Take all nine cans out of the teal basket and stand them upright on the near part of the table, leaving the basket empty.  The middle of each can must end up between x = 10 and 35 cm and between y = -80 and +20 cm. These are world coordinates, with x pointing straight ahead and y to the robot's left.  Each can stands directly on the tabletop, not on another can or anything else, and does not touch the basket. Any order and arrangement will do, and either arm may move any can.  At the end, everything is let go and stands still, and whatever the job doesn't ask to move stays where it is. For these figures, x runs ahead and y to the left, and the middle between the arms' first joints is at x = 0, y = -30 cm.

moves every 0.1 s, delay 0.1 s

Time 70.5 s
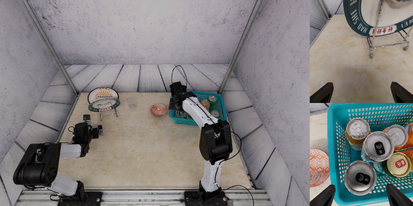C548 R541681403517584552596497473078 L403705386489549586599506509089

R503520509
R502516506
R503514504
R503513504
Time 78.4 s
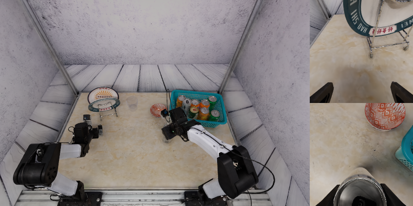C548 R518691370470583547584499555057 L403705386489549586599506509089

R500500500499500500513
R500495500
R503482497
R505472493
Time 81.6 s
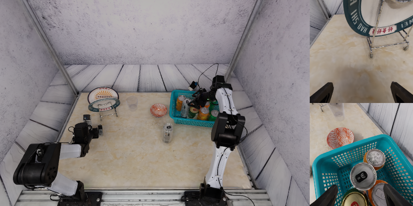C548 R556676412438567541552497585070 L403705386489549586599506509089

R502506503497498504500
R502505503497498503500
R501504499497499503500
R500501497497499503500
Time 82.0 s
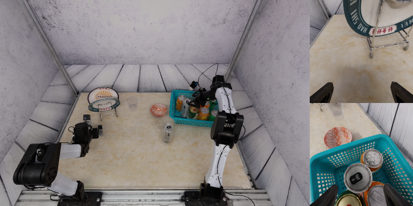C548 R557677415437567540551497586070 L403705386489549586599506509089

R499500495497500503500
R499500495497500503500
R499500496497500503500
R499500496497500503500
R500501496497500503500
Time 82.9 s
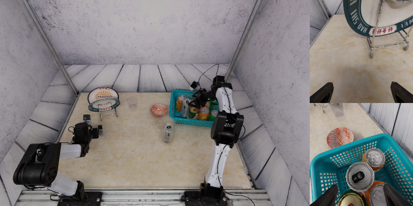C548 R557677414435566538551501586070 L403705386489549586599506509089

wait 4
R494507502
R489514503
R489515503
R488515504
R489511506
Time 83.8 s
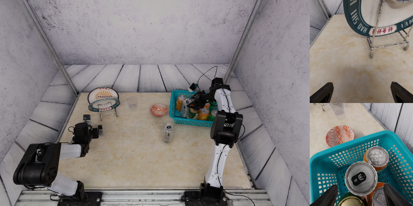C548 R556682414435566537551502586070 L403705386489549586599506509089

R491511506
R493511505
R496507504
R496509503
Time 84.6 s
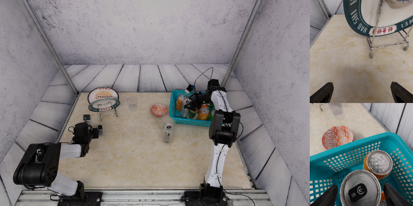C548 R552686416434565538550500586070 L403705386489549586599506509089

R497510502
R498509501
R499508500
R499508500
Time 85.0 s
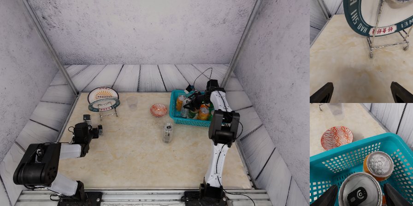C548 R551686417434565538550500586070 L403705386489549586599506509089

R499509500
R499507500
R500505500
R501503500
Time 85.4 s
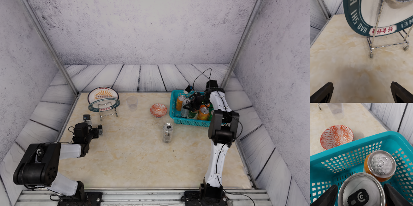C548 R551688417435566538551501586070 L403705386489549586599506509089

hold
hold
hold
hold
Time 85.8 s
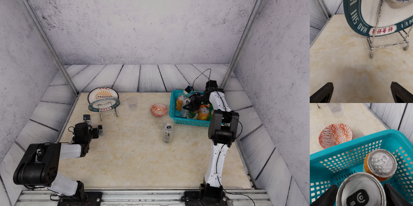C548 R551688417436566538551500586070 L403705386489549586599506509089

R500499500500500501460
R500499500500500501460
R500499499500500501460
R500499499500500501460
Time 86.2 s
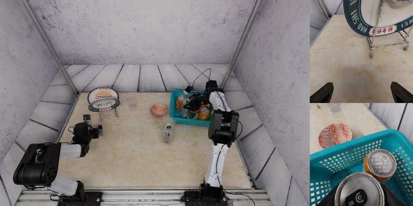C548 R551688417436566538551500586057 L403705386489549586599506509089

R499499499500500501460
R498486501503499502490
R497473502506498503490
R497454502507498503490
R496433502508498503490
R495414503509499503490
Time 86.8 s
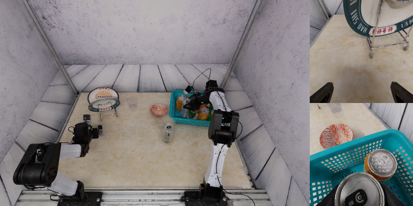C548 R551686417436567538551501586057 L403705386489549586599506509089

R495428503509499503490
R495432500507501503490
R493435495504504503490
R490424494505506503490
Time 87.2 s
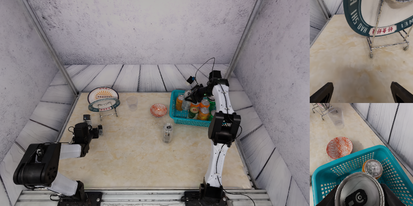C548 R551669418436565541553499585057 L403705386489549586599506509089

R483425488506508503490
R477433482505509503490
R471443475504510502490
R470439474508511501490
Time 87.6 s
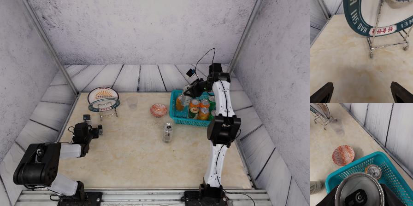C548 R548658417438565544559501581057 L403705386489549586599506509089

R469438475513512501490
R469439478516513501490
R470445481516515502490
R471449485517516502490
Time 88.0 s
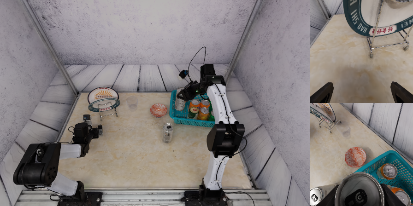C548 R535652404444569546567505574057 L403705386489549586599506509089

R472451487517517503490
R473451487517518503490
R473448488518519504490
R473446488518519504490
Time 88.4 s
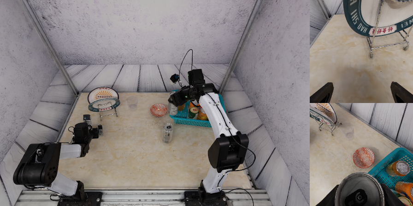C548 R525651396450570551575504566057 L403705386489549586599506509089

R474446488518520505490
R476447488518521506490
R477449488517521507490
R478449488517522508490
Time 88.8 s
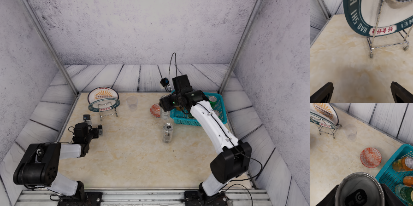C548 R512650386460571558583501555057 L403705386489549586599506509089

R478450488517522509490
R479452487516523509490
R481458488516523509490
R483463489515523510490
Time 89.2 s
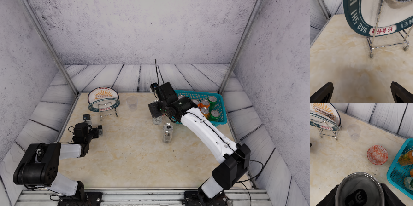C548 R500649378469571563589499545057 L403705386489549586599506509089

R488475492514523509490
R491485495513523509490
R496495501513522509490
R497499507514521509490
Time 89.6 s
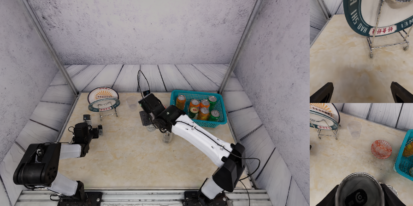C548 R493654369479571567595498533057 L403705386489549586599506509089

R499501513515520510490
R500501517515519510490
R499502519516518511490
R498503520516517510490
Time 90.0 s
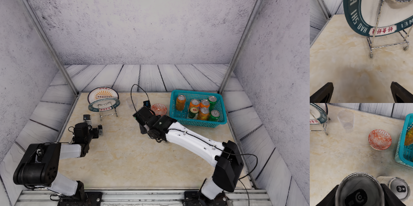C548 R493667367489572569598496520057 L403705386489549586599506509089

R497504519516515510490
R496504519516514510490
R495502518515511509490
R495498518514509509490
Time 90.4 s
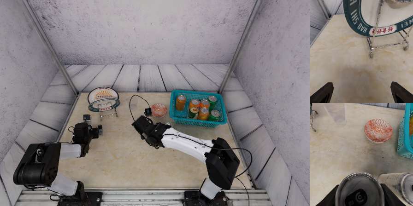C548 R494682367495571570599495511057 L403705386489549586599506509089

R494490518514507508490
R495486517513506507490
R495483517513505506490
R496483516512505506490
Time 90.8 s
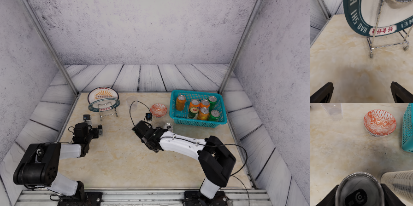C548 R494689367496572570600496509057 L403705386489549586599506509089

R497486514510504504490
R498488512509504503490
R499490511508504502490
R500493509507503501490
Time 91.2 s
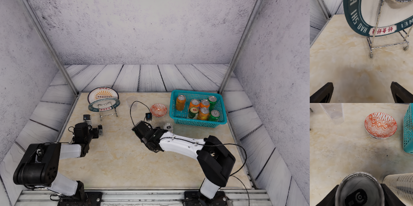C548 R493689368495570572600498508057 L403705386489549586599506509089

R501496509506503501490
R502499508505503500490
R502499507504503500490
R502499505504502499490
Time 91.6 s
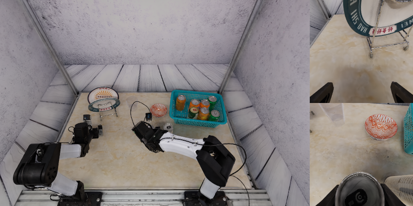C548 R493689369495568573600499508057 L403705386489549586599506509089

R502499505503502499490
R502499504503502499490
R503499504503502499490
R502499504503502499490
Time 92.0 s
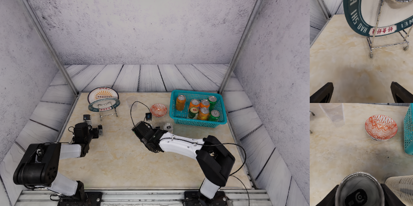C548 R493689369495567574600499508057 L403705386489549586599506509089

R503499504503502499490
R503499503502502498490
R503499502
R502499501
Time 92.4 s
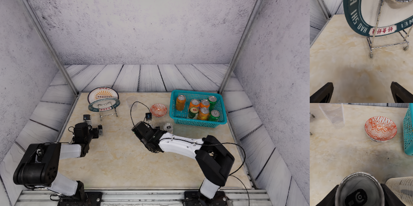C548 R493689370495566575600500507057 L403705386489549586599506509089

R502499501
R503499501
R502499501
R502499501
R502499501
R502499500
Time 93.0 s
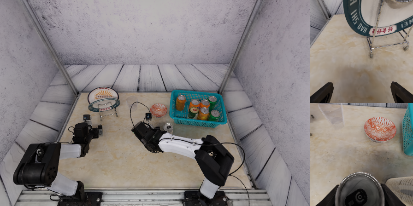C548 R493689370496566575600499506057 L403705386489549586599506509089

hold
hold
hold
R502499500500500499517
R501499500500500500517
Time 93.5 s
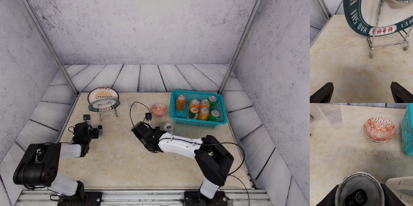C548 R493689370497566575600498506058 L403705386489549586599506509089

R501499500500500500516
R496496501
R494485495501499504500
R495475489501499504500
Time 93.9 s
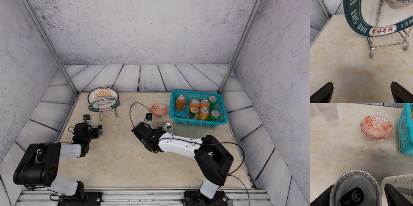C548 R495690370500567575600495505073 L403705386489549586599506509089

R498461483501501504500
R501448479501503505500
R511446483501507506500
R522453488499511505500
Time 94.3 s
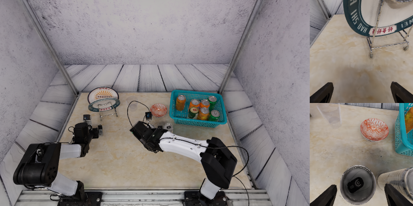C548 R495681366500567574600495504073 L403705386489549586599506509089

R534471497497514503500
R540483505496515502500
R543493513496517502500
R539496517496517503500
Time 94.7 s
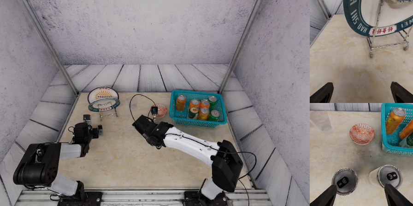C548 R502673366507568573600496494073 L403705386489549586599506509089

R534496519497517505500
R530500520497517505500
R529507521496518505500
R528509520496518505500
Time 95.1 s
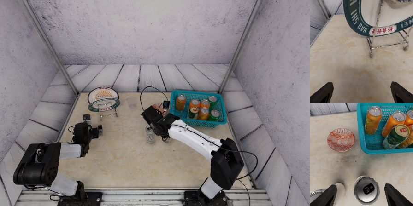C548 R516673372521571568597495475073 L403705386489549586599506509089

R528509521496518506500
R528507521496518507500
R527507521496518507500
R526509520496518508500
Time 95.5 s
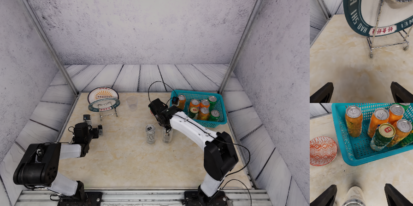C548 R529676381535574558589494454073 L403705386489549586599506509089

R526510519496517508500
R526510519496517508500
R526510520497517508500
R525510520497516508500
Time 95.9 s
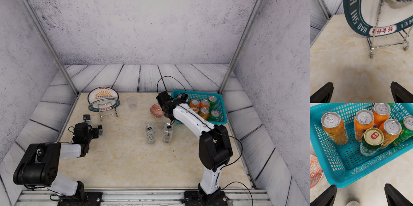C548 R539678388542576549580494440073 L403705386489549586599506509089

R526511520497515507500
R524510519497514507500
R515507512498510506500
R511507510499508506500
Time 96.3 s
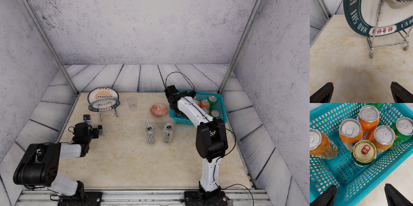C548 R552681396548579538567495426073 L403705386489549586599506509089

R509506508499506506500
R509506511499506506500
R509506510499506505500
R506506508499505505500
